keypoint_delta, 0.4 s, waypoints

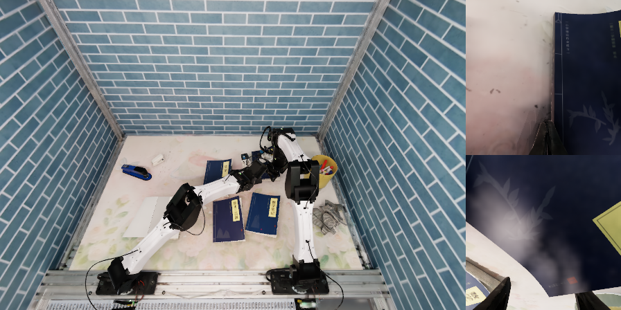R 221 845 576, 7 99 -14, 71 5 70, 66. L 103 873 595, 20 71 68, 95 -32 5, 0. Camera 887, 1 77 64, 100 -1 0

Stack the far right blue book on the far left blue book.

R501448495436493554448507522 L503500497503499499504501497
